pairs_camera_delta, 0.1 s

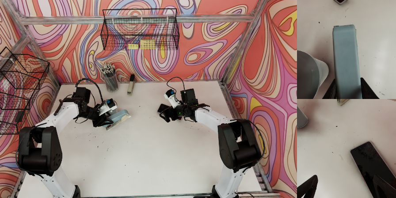R 105 69 939, -55 9 83, 75 -38 54, 92. L -201 105 890, 61 32 72, 36 70 -61, 36. Camera 864, -1 -63 -78

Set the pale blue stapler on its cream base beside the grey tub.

R: position x=+19 y=+6 z=+26 rotation rx=-1.8 ry=-2.6 rz=-15.0 grip=+1 | L: position x=-36 y=+31 z=+2 rotation rx=-4.3 ry=+0.2 rz=+15.9 grip=-36
